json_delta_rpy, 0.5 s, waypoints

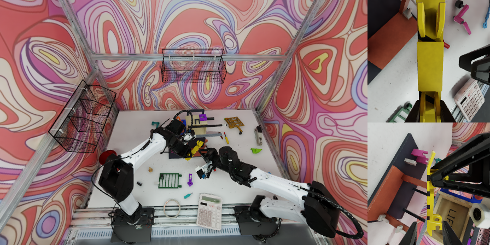R 261 -45 170, 64 63 -44, 21 41 89, 29. L 261 24 155, -2 -56 -83, -64 -63 44, 20. Camera -123 65 890, 64 -2 -77, -2 -100 1

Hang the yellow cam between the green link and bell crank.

{"right": {"position": {"x": 23.3, "y": 22.5, "z": -17.7}, "rotation": {"roll": -0.2, "pitch": 1.1, "yaw": -0.3}}, "left": {"grip": 0.00}}
